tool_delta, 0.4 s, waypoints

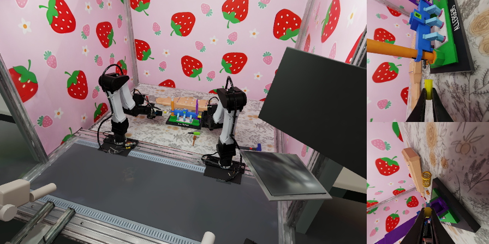R 125 806 1195, -27 43 86, -14 87 -48, 13. L -140 811 1266, 82 38 44, -14 87 -48, 13. Camera 872, 0 58 82, 100 0 0

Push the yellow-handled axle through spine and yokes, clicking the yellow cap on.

R496497501501498500487 L507495510502502500487
